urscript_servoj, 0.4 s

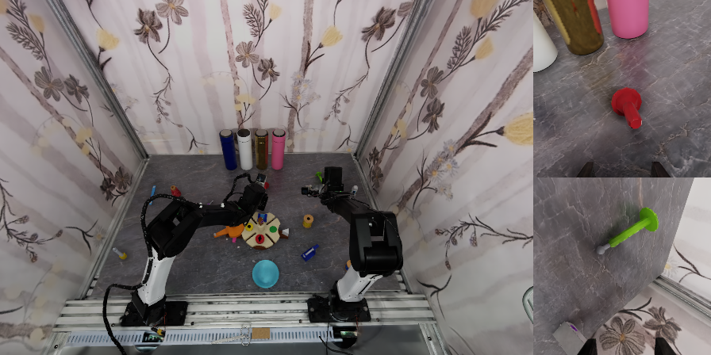R joints 0 95 54 -1 15 -95, 444 -345 111, 72 -25 -65, 68 8 73, 36. L joints -43 124 75 14 -24 -8, 451 -42 66, 83 -25 -50, -35 -93 -12, 36. Camera -141 -59 877, 64 -1 -77, -2 -100 0
servoj([-0.0018, 1.6605, 0.9512, -0.0191, 0.2544, -1.6542]) # right
rq_move(163) # right
servoj([-0.7578, 2.1561, 1.3161, 0.2486, -0.4188, -0.1465]) # left
rq_move(164) # left

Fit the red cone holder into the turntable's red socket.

servoj([-0.0050, 1.6431, 0.9427, -0.0136, 0.2628, -1.6441]) # right
rq_move(164) # right
servoj([-0.7608, 2.1626, 1.3233, 0.2511, -0.4143, -0.1429]) # left
rq_move(163) # left
